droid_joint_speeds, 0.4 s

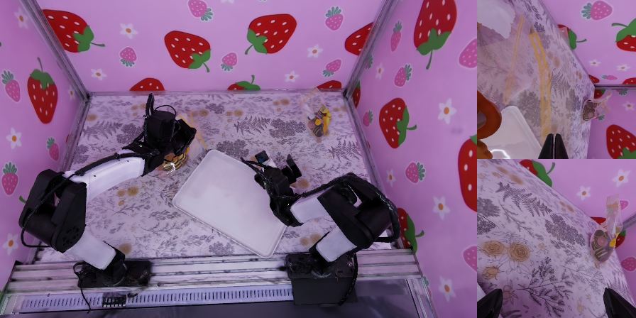R joints 37 86 16 44 40 -19, 322 -203 90, 93 -12 -34, 10 -82 56, 93. L joints -28 89 55 3 1 -69, 403 77 178, 74 -43 -51, 24 -54 81, 2. Camera -182 -36 913, 54 -4 -84, -4 -100 2

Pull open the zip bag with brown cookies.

[0.43, 0.13, 0.12, 0.08, 0.36, -0.25, 0.00, -0.22, 0.23, 0.44, -0.32, -0.04, 0.04, 1.00]
